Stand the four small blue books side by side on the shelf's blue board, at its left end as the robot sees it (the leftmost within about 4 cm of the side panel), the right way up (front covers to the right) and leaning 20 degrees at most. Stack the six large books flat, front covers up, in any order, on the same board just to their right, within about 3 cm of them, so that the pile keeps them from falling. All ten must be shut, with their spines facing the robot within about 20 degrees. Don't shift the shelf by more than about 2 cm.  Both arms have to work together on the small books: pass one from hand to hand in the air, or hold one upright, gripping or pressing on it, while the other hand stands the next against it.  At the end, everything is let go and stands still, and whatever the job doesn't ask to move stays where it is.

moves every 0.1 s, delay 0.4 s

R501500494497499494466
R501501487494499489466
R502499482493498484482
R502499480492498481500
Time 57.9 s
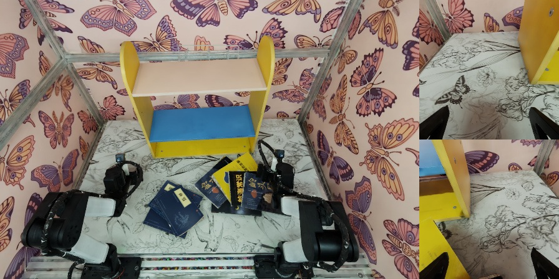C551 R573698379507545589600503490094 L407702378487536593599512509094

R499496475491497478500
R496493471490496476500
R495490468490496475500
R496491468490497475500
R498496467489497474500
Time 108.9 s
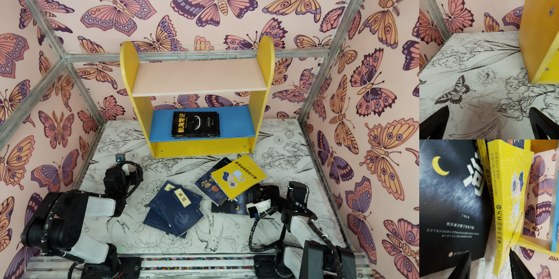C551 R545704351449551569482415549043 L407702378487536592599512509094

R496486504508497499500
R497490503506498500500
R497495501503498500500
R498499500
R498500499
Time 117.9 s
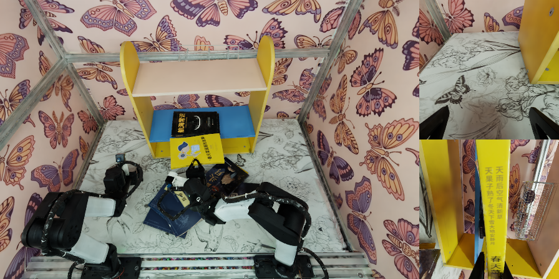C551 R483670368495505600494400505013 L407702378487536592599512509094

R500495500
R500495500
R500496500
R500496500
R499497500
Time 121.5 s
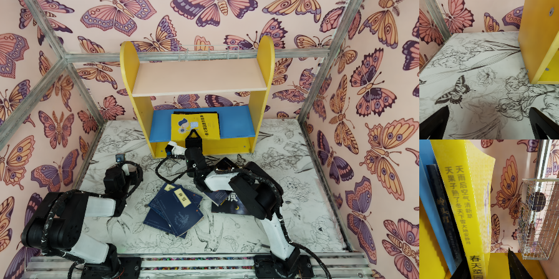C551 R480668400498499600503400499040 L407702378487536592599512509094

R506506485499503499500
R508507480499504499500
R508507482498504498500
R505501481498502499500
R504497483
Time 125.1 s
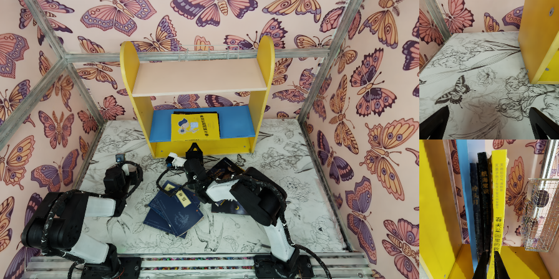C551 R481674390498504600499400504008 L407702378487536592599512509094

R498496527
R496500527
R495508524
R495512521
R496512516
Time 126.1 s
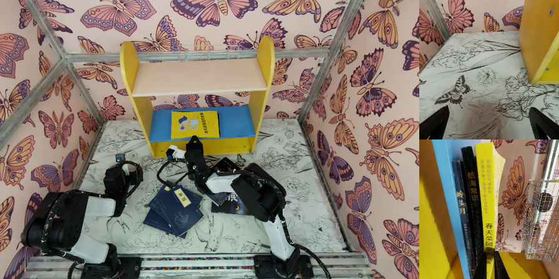C551 R481672398497504600500400504008 L407702378487536592599512509094

R499509515
R499509512
R499509510
R499509510
R499509510
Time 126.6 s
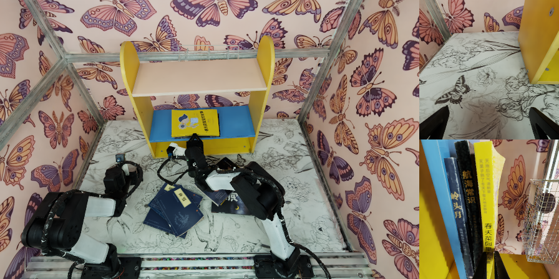C551 R481671401498504600500400504008 L407702378487536592599512509094

R499509510
R500509508
R500507504
R500507502
R501506501
R501506501
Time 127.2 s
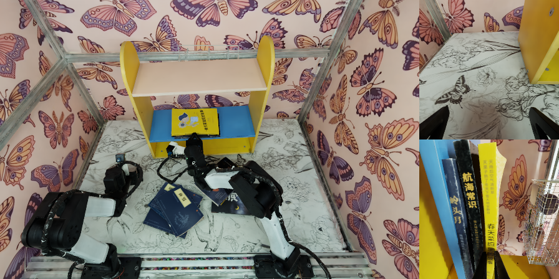C551 R481672403498504600500400504008 L407702378487536592599512509094

R501506500
R500506500
R501506500
R501506500
R501506500
R501506500
R500506500
R500506500
R503506489498501502500 L501500498500499494466
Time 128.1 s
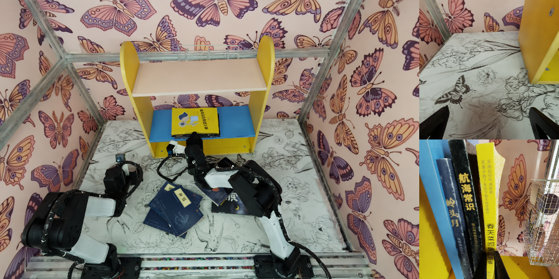C551 R481672404498504600501400504008 L407702378487536592599512509094

R506505478498503506500 L502500496500498487466
R508506467497504508500 L502500494500498482482
R512506460495506509500 L504499493500498479500
R505490455497505516522 L502497490500497476500
R499464454501504526522 L501497487499497474500
R499454459503505532512 L499497485499496473500
R500459464502506534500 L499498485498496473500
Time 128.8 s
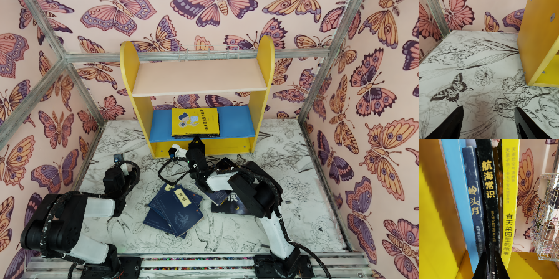C551 R484683399501513599501401513008 L408701378489536593599500512061

R502469470500506533500 L500501485497497472500
R503477472498506532500 L501501485497497472500
R503478473497506532500 L501501484497497472500
R502476473498506533500 L502501484498497472500
R501475473498507533500 L502501484498497471500
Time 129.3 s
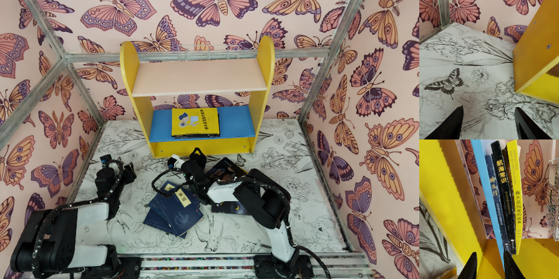C551 R485682386501520598526405519030 L406697374493535593594470518061

R501476474498507532500 L502501484497497471500
R501477474497507532500 L502500485497497471500
R502478474497506531500 L502499485498497472500
R502478474497506531500 L502499485498497471500
R500479474497506532500 L502500485498497471500
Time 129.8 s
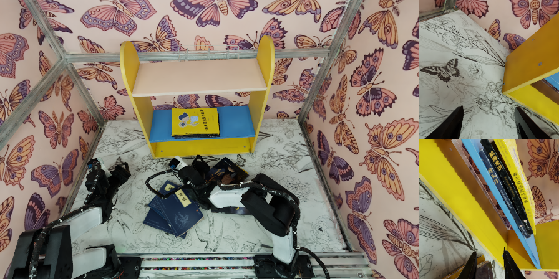C551 R488684378500530595554420525030 L404694370498535594578441524061

R498479475497505532500 L502500485498497471500
R497480475497504532500 L503500485498498471500
R497480475497504532500 L503500485498498471500
R496480474497504532500 L504499485498498471500
R496480474496504532500 L504499485498498471500
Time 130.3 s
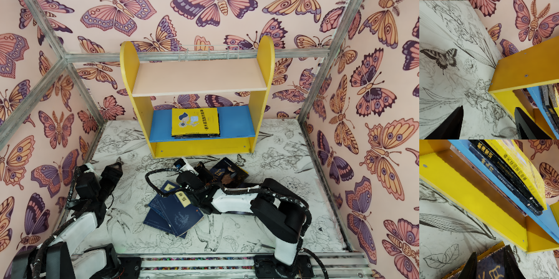C551 R491686371498539592577442526030 L401690366501533595553420527061

R496480475496504532500 L504499485498498471500
R496481476496504532500 L499500486498497476500
R496481476496504532500 L496500486499496482500
R495482475496504532500 L498503490498498488500
R495481475496504532500 L502505493498500492500
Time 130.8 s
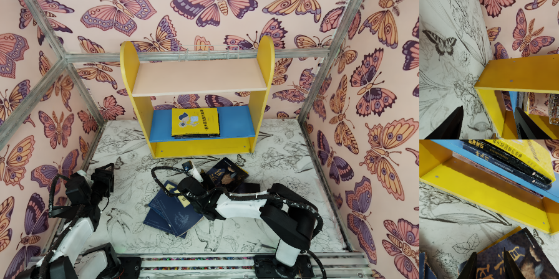C551 R493689363492546588592469524030 L400686362504529596523407528061

R495481476497504532500 L505508496497502494500
R495481477497504532500 L505507496498502496500
R496481477497504532500 L504507496498502497500
R494479478497504533500 L504506497498502498500
R493478478497504534500 L503505497
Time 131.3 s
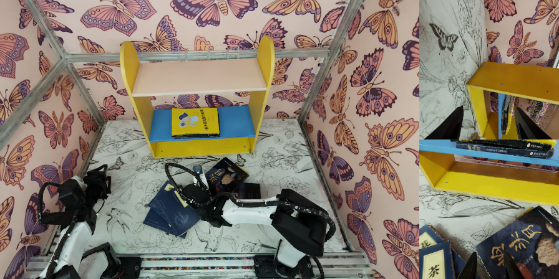C551 R495692356484551584598500518030 L398685359503528596508404528061

R492477479497504535500 L503503498
R492477479497504535500 L502502499
R492477479497505535500
R491476479498505536500
R492476480498505536500
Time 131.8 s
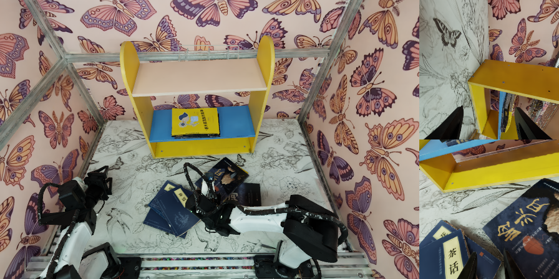C551 R498697347476554581595528510030 L398686358505529595507405529061

R493476480498505536500
R493475481497505536500
R493475481497505536500
R493476481497505536500
R494478481498506537500
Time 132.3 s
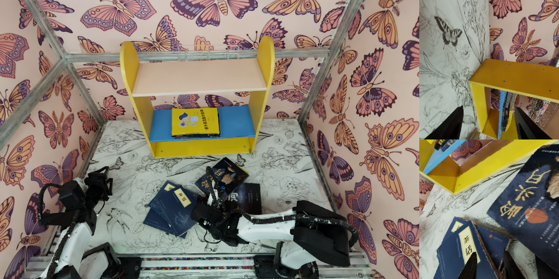C551 R498701339466552578583556499030 L399686358505530595507405529061

R495478482498507537500
R496476486499507534500
R496473490500507531500
R496473492501506528500
R497475492501506526500
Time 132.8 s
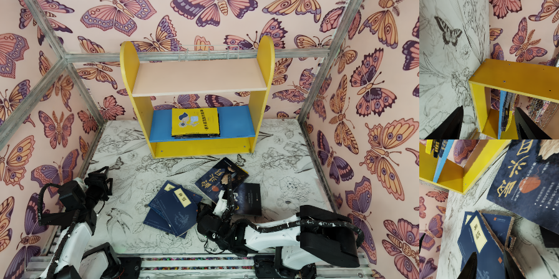C551 R498705331455548576562578488030 L399686358505530595507405529061

R498479491501506525500
R498482491501505524500
R499485491501505524500
R499484491501505524500
R499490487501505522500
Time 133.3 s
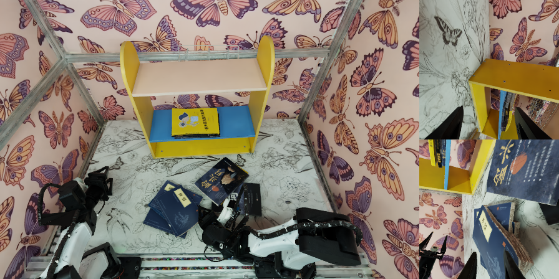C551 R496706326449540576540589480030 L399686358505530595507405529061

R500495486501504520500
R501498486501503517500
R501492491502503516500
R498486492502502514500
R497485492503501512500
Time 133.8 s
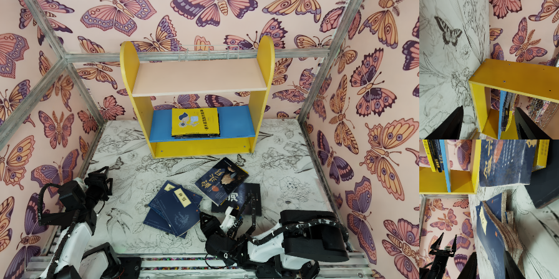C551 R496712321446535576527593476030 L399686358505530595507405529061

R497487492503500509500
R499490493503500506500
R499490494503500506500
R499490493503500506500
R499491493504500505500
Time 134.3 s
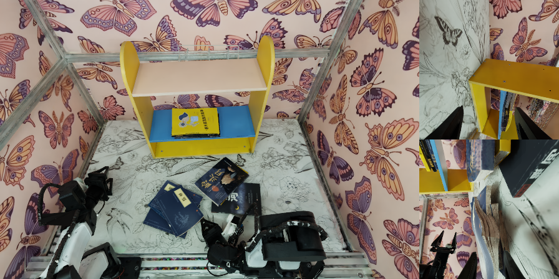C551 R496717318444534576522594475030 L399686358505530595506405529061

R499490493504500505500
R498487495504501506500
R499484497503501506500
R499483499503501507500
R499483499503501506500
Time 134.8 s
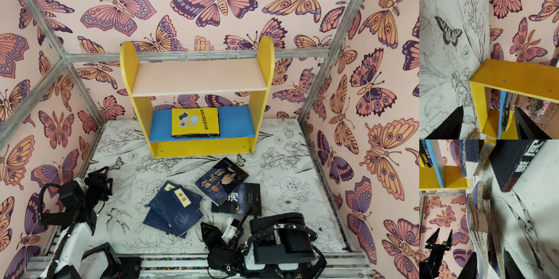C551 R496720316443535575524594475030 L399686358505530595506405529061

R499483499503501506500
R499483499503501506500
R499484498503501506500
R499487499503501504500
R499493500
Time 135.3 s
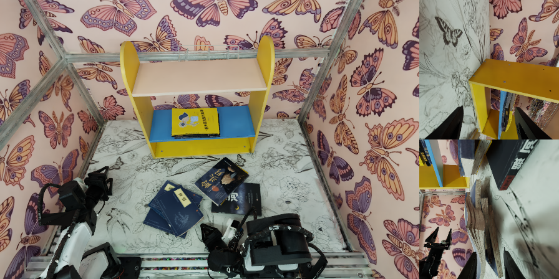C551 R496720315443534575524594475030 L399686358505530595506405529061

R500497500
hold
hold
hold
hold
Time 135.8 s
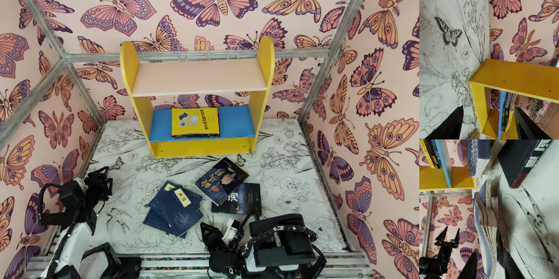C551 R496716315443529577519596478030 L399686358505530595507405529061

R495503501499498501500
R490506503499497502500
R491512507499498501500
R492517509499500499500
R492510507
R491503503
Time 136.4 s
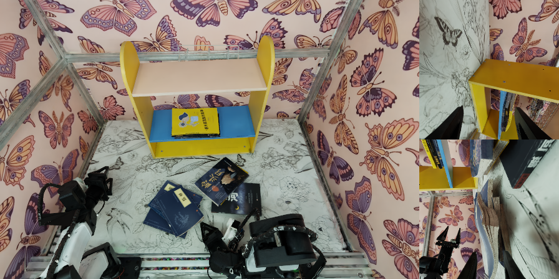C551 R495716315442528576518596478030 L399686358505530595507405529061

R491501500498497502500
R491503499498496500500
R489503503499496500500
R488503507499497500500
R487503510
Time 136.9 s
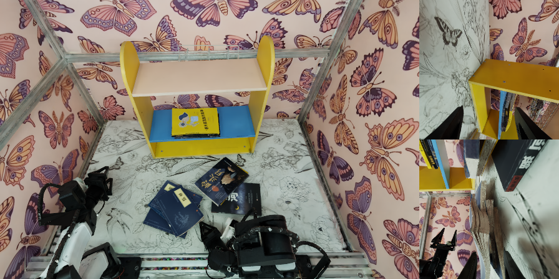C551 R494719317443529577519596479030 L399686358505530595507405529061

R487503510
R487503510499497500500
R487504510499497500500
R486504511498497500500
R486504511
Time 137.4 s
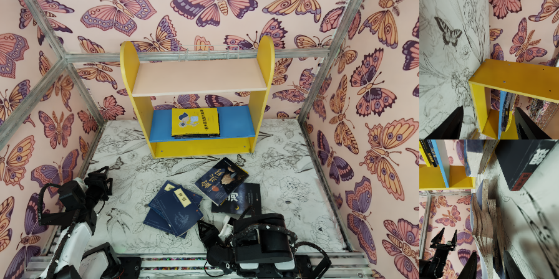C551 R492719319442529576519596479030 L399686358505530595507405529061

R487503511499499501500
R489504512
R492504509499500500500
R494502506
R495504501
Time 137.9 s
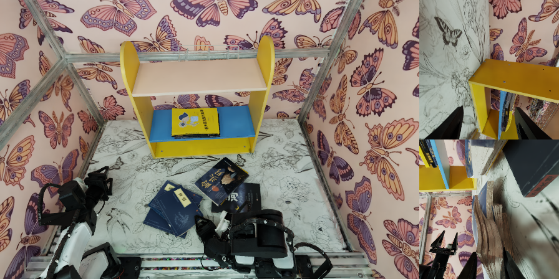C551 R489719324442528577518596478030 L399686358505530595507405529061

R496507499
R496507499498498500488
R496506500499498500488
R496504500499498501493
R496504501
